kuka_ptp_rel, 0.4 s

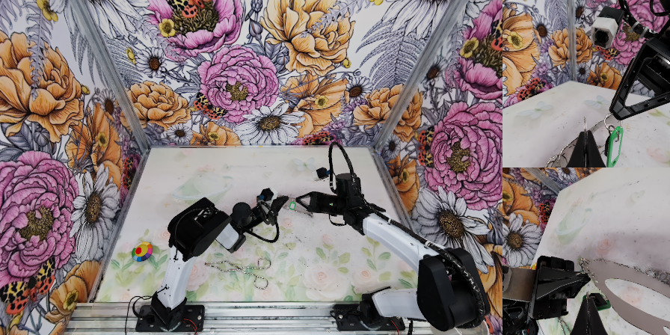R joints 15 78 44 -4 -37 27, 326 -111 165, 46 74 -49, 33 -66 -68, 1. L joints -40 122 44 84 19 -3, 345 -64 142, 50 -86 9, -86 -51 0, 2. Camera -138 58 886, 65 0 -76, 0 -100 0

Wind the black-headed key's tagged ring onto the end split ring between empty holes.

R: PTP_REL {A1 0.23, A2 -0.32, A3 -0.28, A4 0.24, A5 0.76, A6 0.25}
R: GRIP(0.0)
L: PTP_REL {A1 -0.07, A2 -0.30, A3 -0.14, A4 -0.54, A5 -0.11, A6 0.16}
L: GRIP(0.0)
